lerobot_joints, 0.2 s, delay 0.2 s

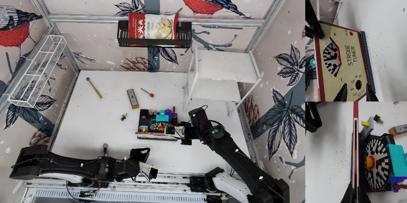R joints 29 60 46 -40 -28 -58, 197 -106 163, 20 66 -72, 97 -1 26, 9. L joints -87 63 24 3 -37 52, 117 14 125, 64 -59 -48, -50 15 -85, 26. Camera -108 -19 932, 54 2 -84, 4 -100 0
{"right_j1.pos": 28.5, "right_j2.pos": 59.9, "right_j3.pos": 45.6, "right_j4.pos": -40.3, "right_j5.pos": -28.5, "right_j6.pos": -57.8, "right_grip.pos": 10, "left_j1.pos": -87.2, "left_j2.pos": 63.3, "left_j3.pos": 24.2, "left_j4.pos": 2.7, "left_j5.pos": -37.4, "left_j6.pos": 51.7, "left_grip.pos": 28}

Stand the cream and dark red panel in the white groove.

{"right_j1.pos": 30.1, "right_j2.pos": 60.9, "right_j3.pos": 44.8, "right_j4.pos": -37.3, "right_j5.pos": -27.9, "right_j6.pos": -56.1, "right_grip.pos": 0, "left_j1.pos": -87.2, "left_j2.pos": 63.3, "left_j3.pos": 24.2, "left_j4.pos": 2.7, "left_j5.pos": -37.4, "left_j6.pos": 51.7, "left_grip.pos": 27}
